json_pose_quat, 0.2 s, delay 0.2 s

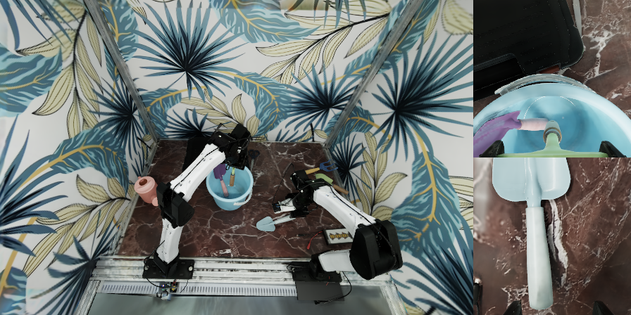R 230 -218 86, 3 14 -99, 98 21 6, 52. L 392 47 234, 38 -11 -92, -31 -95 -2, 71. Camera -97 47 886, 62 -1 -78, 1 -100 3
{"right": {"position": [0.230, -0.218, 0.086], "rotation": [0.034, -0.624, -0.778, -0.064], "gripper": 0.052}, "left": {"position": [0.392, 0.047, 0.234], "rotation": [0.024, 0.967, -0.156, 0.202], "gripper": 0.071}}

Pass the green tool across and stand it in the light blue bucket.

{"right": {"position": [0.217, -0.219, 0.075], "rotation": [0.067, -0.611, -0.787, -0.048]}, "left": {"gripper": 0.030}}
